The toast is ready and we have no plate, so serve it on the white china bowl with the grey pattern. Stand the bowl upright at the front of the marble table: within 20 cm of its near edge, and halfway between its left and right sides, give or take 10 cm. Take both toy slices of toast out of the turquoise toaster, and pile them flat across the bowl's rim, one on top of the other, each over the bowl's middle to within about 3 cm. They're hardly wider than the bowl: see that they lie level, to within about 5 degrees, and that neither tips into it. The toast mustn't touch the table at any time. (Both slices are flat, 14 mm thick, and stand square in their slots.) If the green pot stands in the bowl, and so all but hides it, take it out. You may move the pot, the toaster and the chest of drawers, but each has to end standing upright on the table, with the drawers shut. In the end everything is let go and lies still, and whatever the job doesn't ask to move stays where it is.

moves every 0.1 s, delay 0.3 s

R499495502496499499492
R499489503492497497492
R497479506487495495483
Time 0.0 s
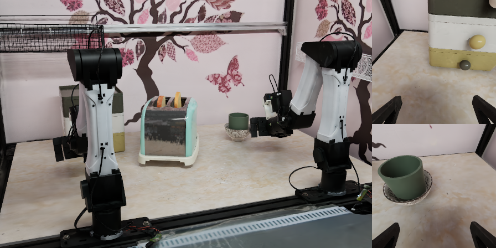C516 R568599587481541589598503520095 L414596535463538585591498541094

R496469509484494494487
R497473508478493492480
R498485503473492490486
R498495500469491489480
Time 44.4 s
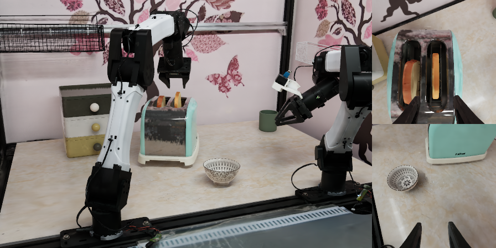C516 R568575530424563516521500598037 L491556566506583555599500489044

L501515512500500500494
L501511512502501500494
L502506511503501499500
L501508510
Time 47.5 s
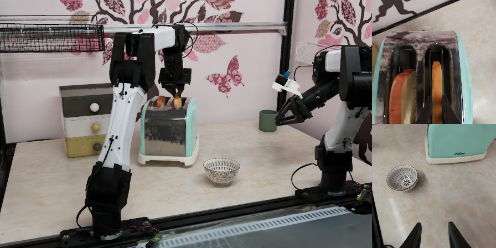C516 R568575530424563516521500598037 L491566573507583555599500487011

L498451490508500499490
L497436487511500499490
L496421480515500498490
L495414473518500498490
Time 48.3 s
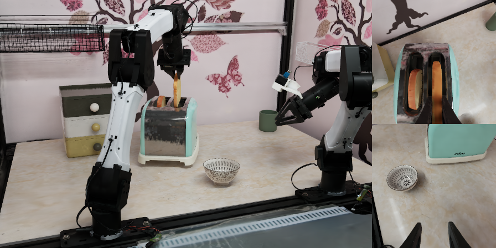C516 R568575530424563516521500598037 L491547568507577563599501488011

L516473456506501481490
L519481460505501479490
L521490462503501478490
L523494462502501476490
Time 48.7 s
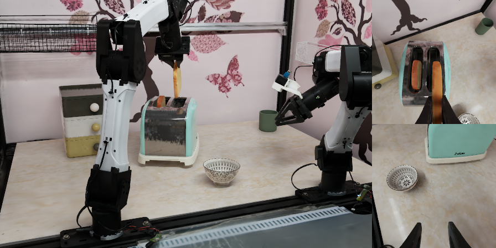C516 R568575530424563516521500598037 L492537553513573567599494489011

L522492465502501476490
L521495467502501475490
L521498468503502474490
L520501472503502476490
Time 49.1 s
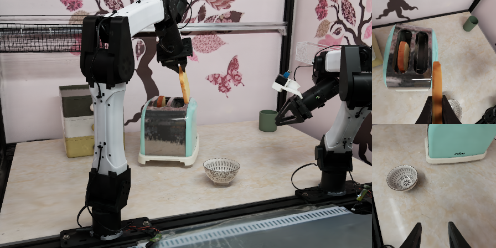C516 R568575530424563516521500598037 L497541540524574563597477490011

L520505475503502476490
L521507479503502475490
L519510481503502476490
L519511483503502475490
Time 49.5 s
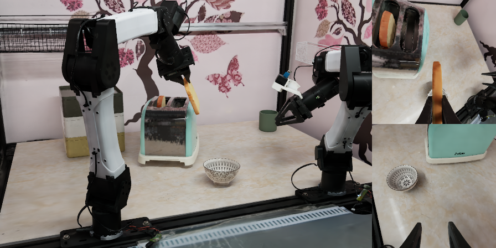C516 R568575530424563516521500598037 L501548529537571560591459493011

L519511485504503475490
L518512485505503475490
L519512486505503474490
L519511487505503474490
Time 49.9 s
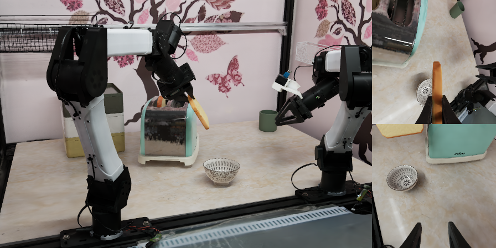C516 R568575530424563516521500598037 L504561522548567556582443497011

L520509487505503474490
L521507490506503475490
L521503494507503476490
L520498497508503478490
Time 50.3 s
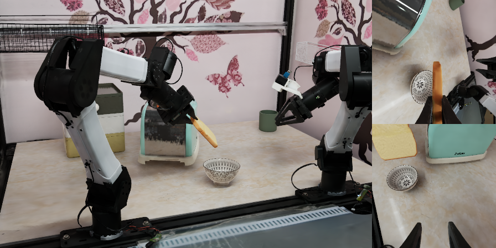C516 R568575530424563516521500598037 L506573516558561554572431501011

L518492499508503480490
L517490501508503483490
L515490501507503485490
L513491501507503487490
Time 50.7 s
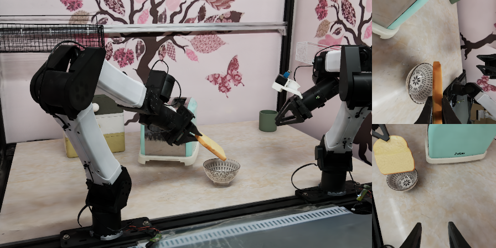C516 R568575530424563516521500598037 L510583512567551553559419504011

L511491500507503489490
L510491499507504490490
L510491499507504491490
L509492498506504491490
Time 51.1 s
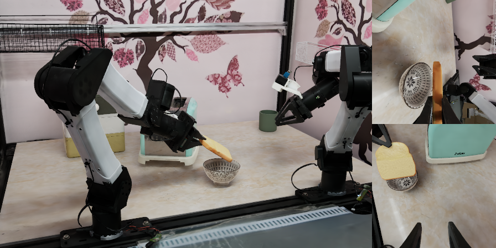C516 R568575530424563516521500598037 L513586513571546553551414504011

L509492498506503492490
L507489497506503493490
L506487497506503494490
L504486498506503495490
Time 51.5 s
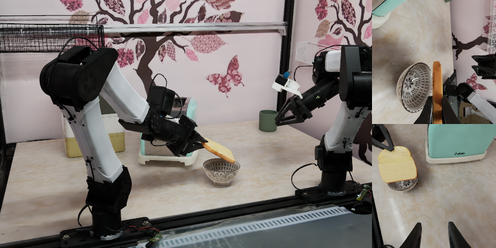C516 R568575530424563516521500598037 L514588513573542553548412504011

L504488497506503495490
L504489497506503496490
L504489497506503496490
L503490497505503497490
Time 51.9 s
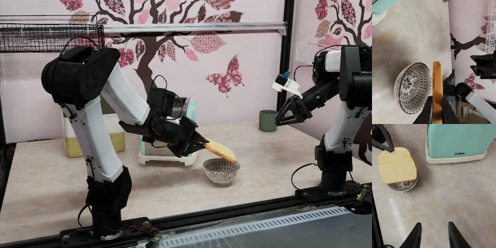C516 R568575530424563516521500598037 L515587513574541553546411504011

L503490498504502497490
L502492499503501498490
L501495500
L500499500
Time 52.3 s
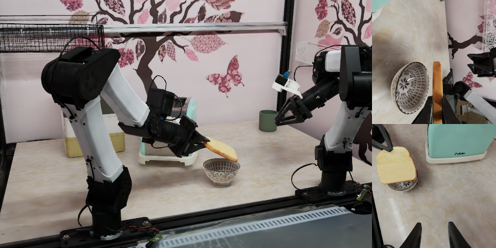C516 R568575530424563516521500598037 L516586513576538553544410501011

hold
L499502500
hold
hold
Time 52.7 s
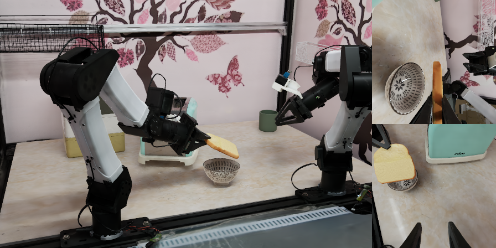C516 R568575530424563516521500598037 L516584513577535553543410498011

L501507499
L502512499
L502514499
L501514502
L501510503
L501508504
L501509504
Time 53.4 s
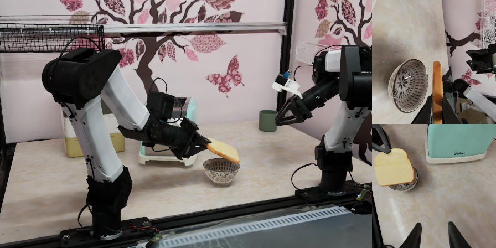C516 R568575530424563516521500598037 L517588511577536552543410498011

L500510504
L500509503
L499505503
L499502504
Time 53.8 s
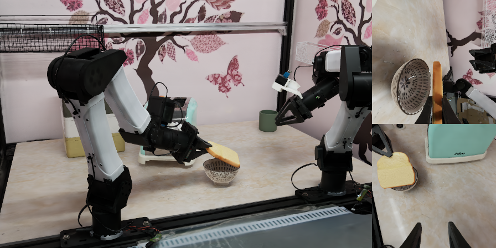C516 R568575530424563516521500598037 L517590511578536552543410498011

L499502504
L499504503
L499504503
L499504502
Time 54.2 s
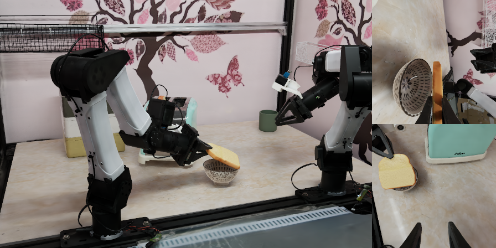C516 R568575530424563516521500598037 L517591511578535552542410497011

L499502502
hold
hold
hold
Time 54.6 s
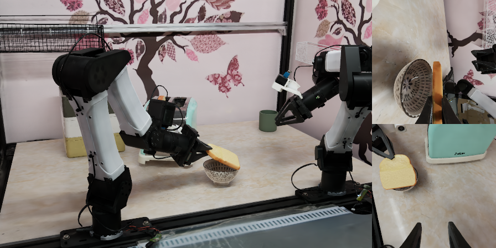C516 R568575530424563516521500598037 L517591512577535553543410498011

L500500500500500500516
L499500500500500500516
L498500500500500500530
L496500500500501500518
L495500500500501500526
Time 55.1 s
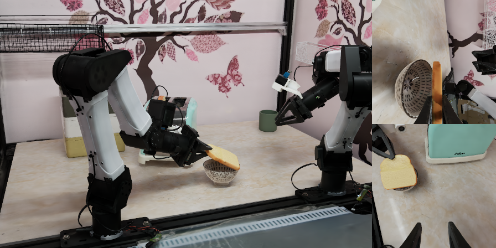C516 R568575530424563516521500598037 L517592512577535553543410498019

L493500500500501500518
L493500498500501500521
L492501496501502501512
L489500496501502501506
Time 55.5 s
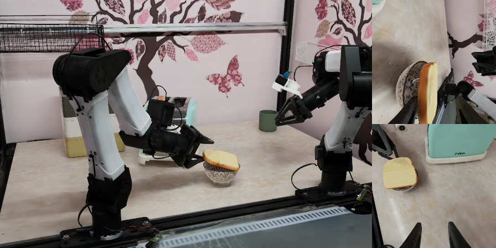C516 R568575530424563516521500598037 L516592513577535554542409499059

L487499497
L478494498
L471489498499503501500
L470483502499504508500
